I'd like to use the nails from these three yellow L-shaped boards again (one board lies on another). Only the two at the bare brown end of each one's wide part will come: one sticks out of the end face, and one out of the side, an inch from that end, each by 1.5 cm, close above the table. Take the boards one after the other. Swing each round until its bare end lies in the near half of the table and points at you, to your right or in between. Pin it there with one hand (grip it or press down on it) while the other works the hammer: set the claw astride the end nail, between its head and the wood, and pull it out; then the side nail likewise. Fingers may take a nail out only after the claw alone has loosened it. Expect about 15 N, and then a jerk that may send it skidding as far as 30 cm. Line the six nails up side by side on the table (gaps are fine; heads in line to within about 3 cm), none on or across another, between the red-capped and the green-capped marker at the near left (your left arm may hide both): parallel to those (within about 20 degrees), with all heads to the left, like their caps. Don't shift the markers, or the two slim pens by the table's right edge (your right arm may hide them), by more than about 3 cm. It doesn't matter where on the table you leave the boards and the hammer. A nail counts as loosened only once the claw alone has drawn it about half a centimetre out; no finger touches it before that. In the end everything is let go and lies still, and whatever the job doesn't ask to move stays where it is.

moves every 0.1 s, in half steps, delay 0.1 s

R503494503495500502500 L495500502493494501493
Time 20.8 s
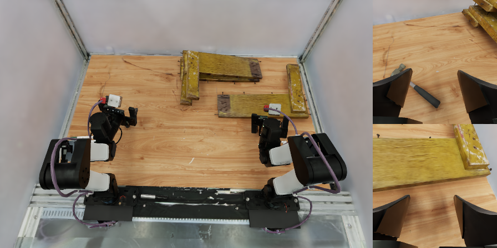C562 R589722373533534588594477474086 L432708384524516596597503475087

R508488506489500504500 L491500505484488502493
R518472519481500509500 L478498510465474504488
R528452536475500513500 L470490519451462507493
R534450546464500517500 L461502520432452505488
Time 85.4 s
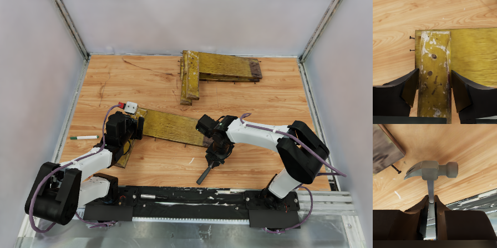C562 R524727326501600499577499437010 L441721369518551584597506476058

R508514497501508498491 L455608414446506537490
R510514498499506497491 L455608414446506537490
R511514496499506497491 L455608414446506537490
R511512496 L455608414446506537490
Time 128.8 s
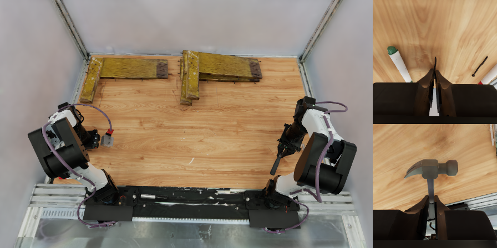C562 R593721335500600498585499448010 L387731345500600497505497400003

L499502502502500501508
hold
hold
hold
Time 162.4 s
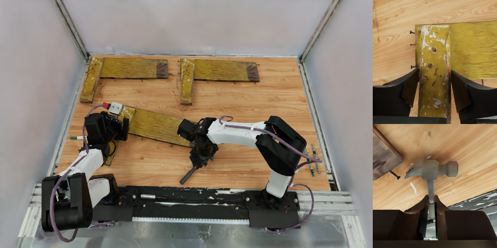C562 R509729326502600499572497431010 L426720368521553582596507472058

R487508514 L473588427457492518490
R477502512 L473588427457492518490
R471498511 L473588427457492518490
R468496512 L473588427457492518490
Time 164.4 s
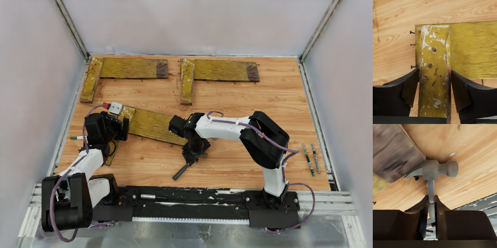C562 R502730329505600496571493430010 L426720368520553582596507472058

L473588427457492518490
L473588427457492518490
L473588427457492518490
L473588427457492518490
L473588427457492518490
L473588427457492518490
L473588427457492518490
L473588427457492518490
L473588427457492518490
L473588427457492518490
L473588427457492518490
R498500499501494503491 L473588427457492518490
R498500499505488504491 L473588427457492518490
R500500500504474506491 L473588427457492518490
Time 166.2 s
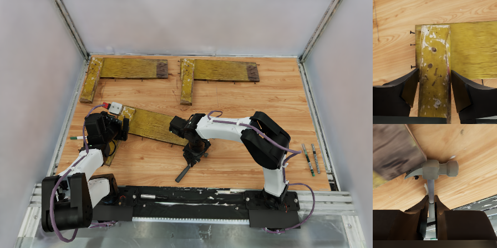C562 R504731328505600496580494440010 L426720368520553582596507472058

R512498499506440507491 L473588427457492518490
R511498500506442507491 L473588427457492518490
R510498502506444507491 L473588427457492518490
R507498505506450507491 L473588427457492518490
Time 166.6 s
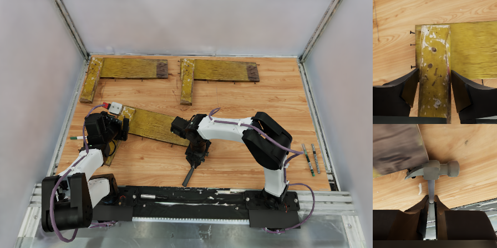C562 R507731327505600496591494460010 L426720368520553582596507472058

R506496507506454507491 L473588427457492518490
R508496506506454507491 L473588427457492518490
R509498504504452506491 L473588427457492518490
R511498505504452506491 L475588428457492518490
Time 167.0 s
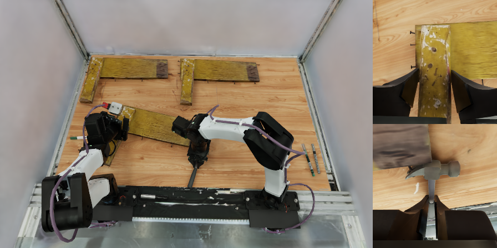C562 R509730327504600497596495473010 L426720368520553582596507472058

R513498506504450506491 L475588428457492518490
R514498504504450506491 L473588427457492518490
R514498504504452506491 L473588427457492518490
R516498503505460504491 L475588428457492518490
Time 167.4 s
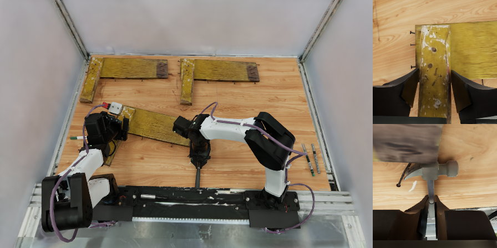C562 R511731327502600497600497494010 L426720368520553582596507472058

R522498501504466502491 L475588428457492518490
R517496497504484500491 L473588427457492518490
R512496492503498497491 L473588427457492518490
R501496487502520496491 L475588428457492518490
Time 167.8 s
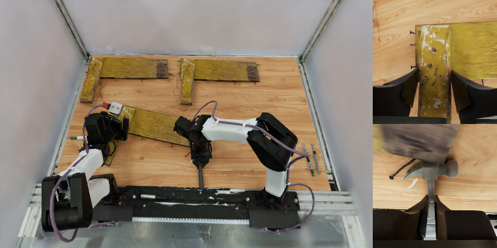C562 R512730327500600498600500504010 L426720368520553582596507472058

R495496482502536495491 L475588428457492518490
R486496478502550495491 L473588427457492518490
R481494474502558495491 L475588428457492518490
R479494478501562494491 L473588427457492518490
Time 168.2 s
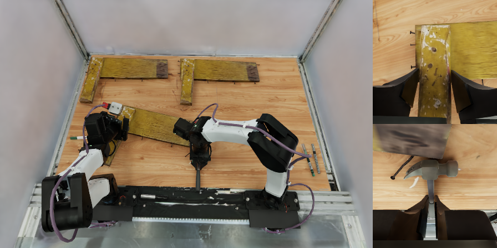C562 R509730325500600498599500488010 L426720368520553582596507472058

R479494482501564494491 L473588427457492518490
R491494485501558494491 L475588428457492518490
R504494486501552494491 L475588428457492518490
R531494485501536494491 L473588427457492518490
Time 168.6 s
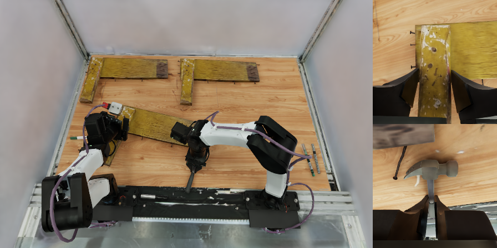C562 R506730323500600498593500463010 L426720368520553582596507472058

R552494481501524494491 L473588427457492518490
R557494484502514495491 L475588428457492518490
R555494489501508492491 L475588428457492518490
R537494497502506495491 L473588427457492518490
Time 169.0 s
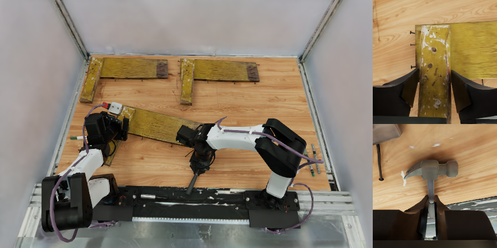C562 R511731319499600498590500456010 L426720368520553582596507472058

R525494502502506495491 L473588427457492518490
R520494504502504495491 L475588428457492518490
R518494504503504493491 L475588428457492518490
R518494504501504492491 L473588427457492518490
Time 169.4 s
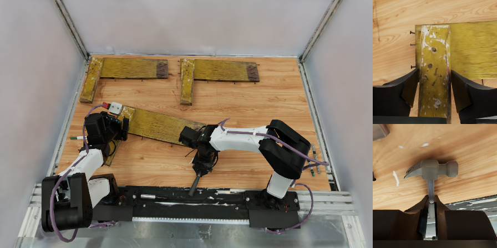C562 R512731319499600498590500456010 L426720368520553582596507472058

R518494504501504492491 L473588427457492518490
R515494505502504495491 L473588427457492518490
R515494505502504495491 L475588428457492518490
R513494501502502495491 L475588428457492518490
R509496500 L475588428457492518490
R506498496 L473588427457492518490
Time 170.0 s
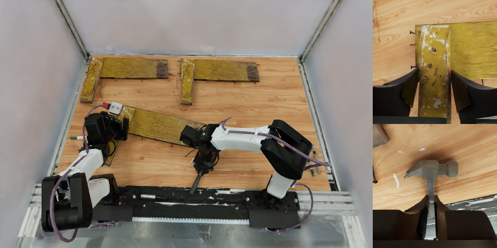C562 R514730320501600500589499454010 L426720368520553582596507472058

L473588427457492518490
L475588428457492518490
R496500498 L475588428457492518490
R496500498 L473588427457492518490
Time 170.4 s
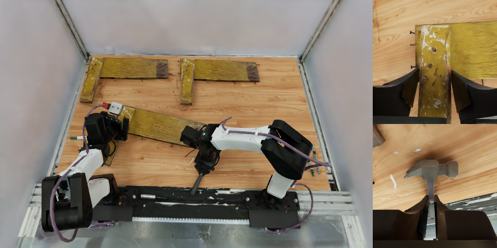C562 R514730319502600499589498454010 L426720368520553582596507472058

R496500500 L473588427457492518490
R496498500 L475588428457492518490
R496498500 L475588428457492518490
R496500500 L475588428457492518490
L473588427457492518490
R496498500 L473588427457492518490
L475588428457492518490
L473588427457492518490
L473588427457492518490
L475588428457492518490
R497492501 L476584430460494517490
R500486500 L476578435461494518490
R513472501 L481568444468494514490
R523458502 L484556453473496512490
R560458509499502502491 L488544464479496508490
R596464516 L491536472484498506490
R638482520 L493522482487498505490
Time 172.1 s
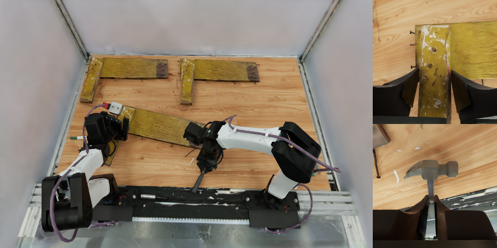C562 R519723322498600502587503451010 L426720368520553582596507472058

R665498512492498492491 L496508489492498503490
R672506511491494491491 L498490490494498504490
R671508510492490494491 L499474493495498507490
R666506510492486494491 L499468493497498507490
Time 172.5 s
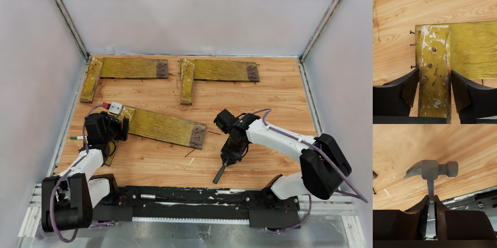C562 R545721328500600502582502443010 L426720367520554582596507472058

R664506509493482497491 L498462499499498508490
R661506508492480499491 L494462508501496507490
R661508508492478499491 L492462514506494507490
R651508506491476500491 L490462517508494506490
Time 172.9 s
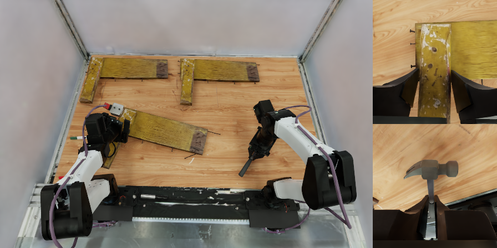C562 R571721333501600503579501439010 L427720364521558579595506470058

R641508508490476502491 L489462519510494507490
R605506514494474504491 L489462519510494507490
R578500521498476504491 L489462519510494507490
R540500518501478503491 L489464519510494507490
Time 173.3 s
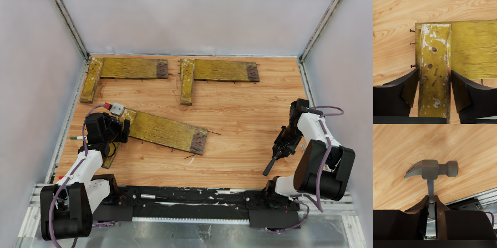C562 R591721333501600498580498440010 L427720364521559578595506470058

R518502514501482503491 L488464521511496505490
R507504510501488503491 L488468521513496506490
R505504509501492503491 L488470521514496504490
R502504510501494503491 L491474520512496503490
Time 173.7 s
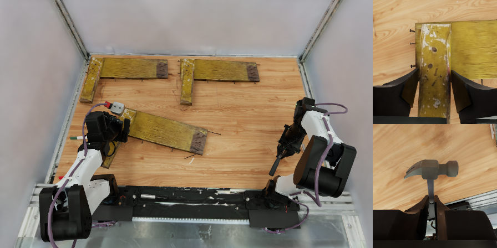C562 R592721334501600498584498446010 L427719364520560578595508470058

R502504510 L492478518511496500490
R502504510 L493480516511496500490
R502502510 L496484514509498500490
R500500509 L500488511507498499490
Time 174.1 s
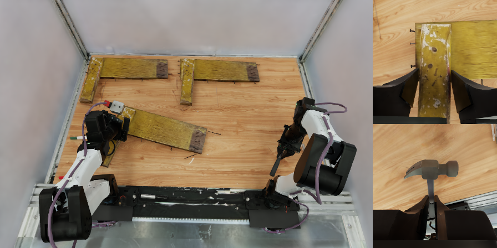C562 R593722334500600497585498447010 L426717366518558580595510471058

R501500507 L501490507
R500500504 L502494505
L500494504
L502494505
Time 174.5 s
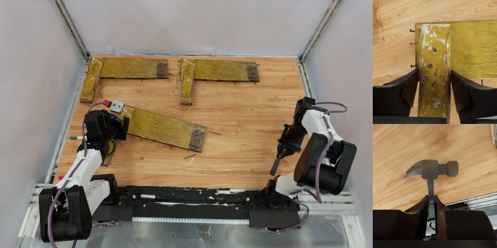C562 R593722335500600498585499448010 L426717366517557580595511472058

L503494503
L504496502
L504498502
hold
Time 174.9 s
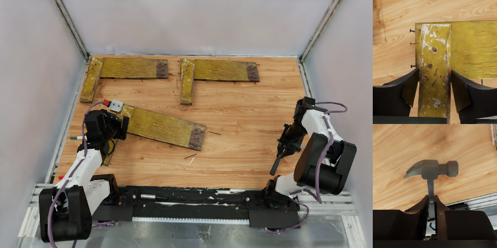C562 R593722335500600498585499448010 L426716367517556581595511473058

L504500500
L504500500
L504500500
L507496499498502495490
L510492498500504491490
L516478498498506484490
L525466498497508477490
L518452499495510472490
L512446499495512467490
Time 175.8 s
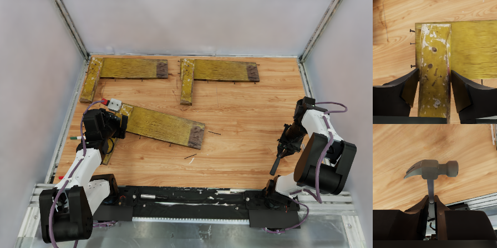C562 R593722335500600498585499448010 L425713368518555582596510473058

L479448504490514467490
L453454508487516470490
L437464523485520474490
L435472533484524477490
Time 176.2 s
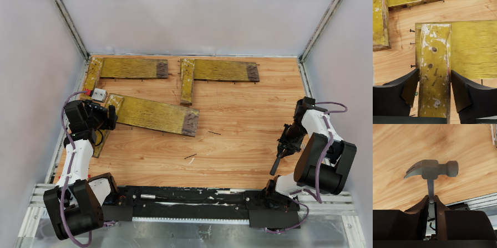C562 R593722335500600498585499448010 L412701373518552584597503477058

L448484547486526476490
L458490556487526475490
L471500570489522475490
L478508580489518475490
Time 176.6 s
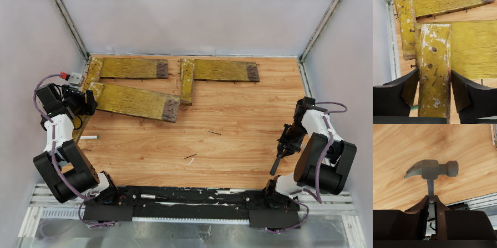C562 R593722335500600498585499448010 L395696385518553583597503477058

L489512589489514475490
L491510594491510476490
L501506601492504479490
L509500607493500482490
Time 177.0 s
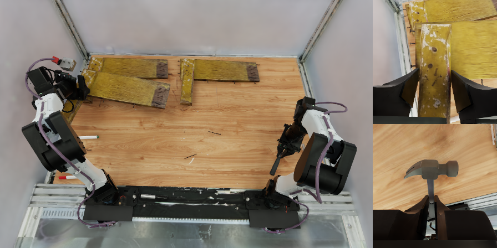C562 R593722335500600498585499448010 L384696404520553583597502475058

L515498609493494482490
L513498609493490482490
L513500604492484483490
L514500602492482483490
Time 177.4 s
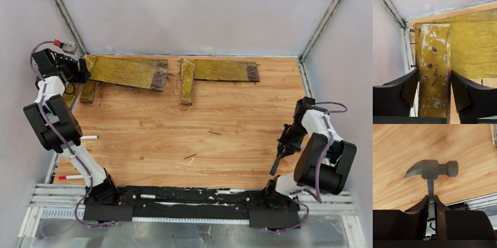C562 R593722335500600498585499448010 L383695425517551584598503478058

L518500593491482485490
L520498583491482485490
L524504559490484487490
L524508539489486491490
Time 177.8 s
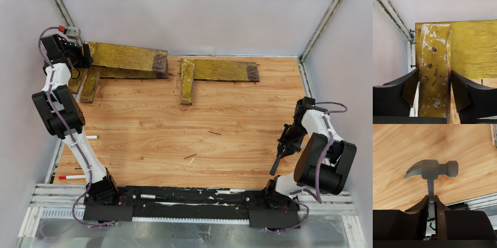C562 R593722335500600498585499448010 L383693442510549587599505486058

L526516516490488498490
L526520505491492505490
L523530493490494509490
L521540487489496510490
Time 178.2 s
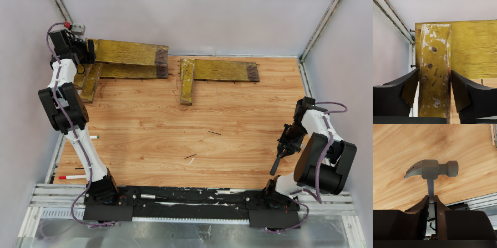C562 R593722335500600498585499448010 L385695446504551586599509491058

L515562476483498510490
L512578468479498508490
L508584462476500505490
L509592460473500501490
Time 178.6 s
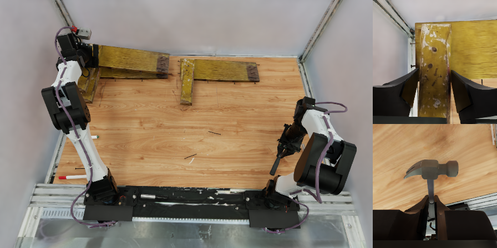C562 R593722335500600498585499448010 L385703443499557582599513492058

L510588463473502501490
L513586462474502499490
L513586460473502497490
L514588458472500494490
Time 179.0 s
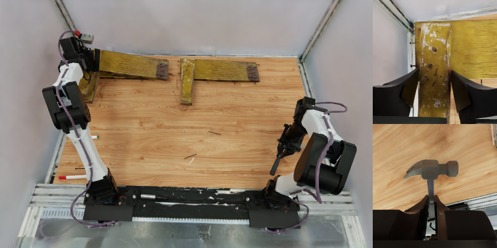C562 R593722335500600498585499448010 L385706442498558581598517491058

L515588456470500493529
L515588456470500493529
L515588456470500493528
L518598449466502494500
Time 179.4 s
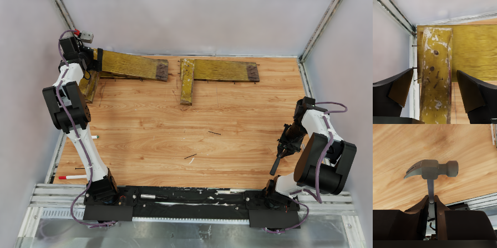C562 R593722335500600498585499448010 L384704444497555584598518492086

L519604443462502492500
L520608441460502491500
L520606441460502491500
L518592445462502492500
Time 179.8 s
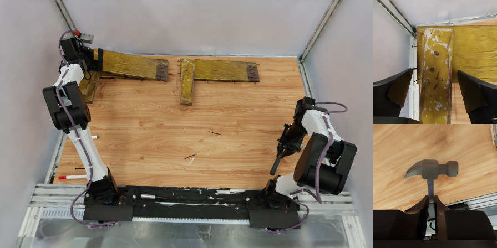C562 R593722335500600498585499448010 L385707443497556582598517492086

L515572452468502494500
L512556444468500494500
L511540435468500494500
L510518423470500493500
L509496415470500493500
L506470407476500494500
